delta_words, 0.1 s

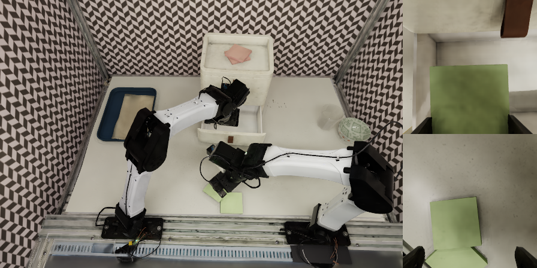R 64 782 348, -23 94 24, 74 1 68, 93. L 60 742 581, 4 87 50, 99 3 -12, 74. Camera 859, -2 82 57, 100 2 0

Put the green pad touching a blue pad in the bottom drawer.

R left 8 down 13 near 8 tipnear 1 ccw 4 tipright 2 open 1 L right 2 up 2 tipaway 0 close 41
